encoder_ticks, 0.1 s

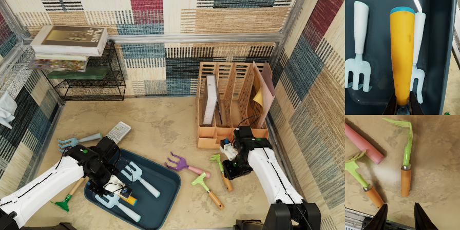R joints 0 74 55 -66 -6 -17, 224 -290 104, 8 10 -99, 30 -95 -7, 39. L joints -31 75 57 -69 9 90, 174 169 108, -5 -16 -99, -86 50 -4, 16. Camera -115 -55 899, 63 -1 -78, -3 -100 -1
2047,2887,2679,1300,1982,1851,39,1700,2904,2697,1265,2153,3071,16

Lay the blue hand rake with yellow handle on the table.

2047,2887,2679,1300,1982,1851,40,1703,2874,2751,1147,2153,3073,0
